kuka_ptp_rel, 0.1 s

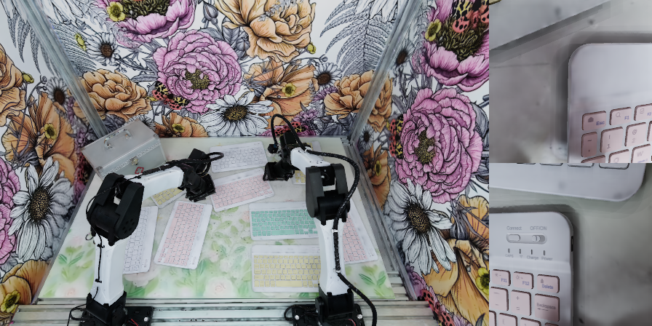R joints 8 134 104 -42 -23 -3, 500 -171 21, 23 41 -88, 28 -89 -35, 40. L joints -26 123 87 -33 7 -47, 424 71 21, 26 -26 -93, 29 -90 33, 41. Camera -147 -66 877, 65 0 -76, -1 -100 0

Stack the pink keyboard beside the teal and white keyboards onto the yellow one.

R: PTP_REL {A1 0.20, A2 -0.13, A3 0.36, A4 -0.42, A5 0.06, A6 0.20}
L: PTP_REL {A1 -0.16, A2 0.27, A3 0.58, A4 -0.29, A5 -0.04, A6 -0.15}
L: GRIP(40.4)
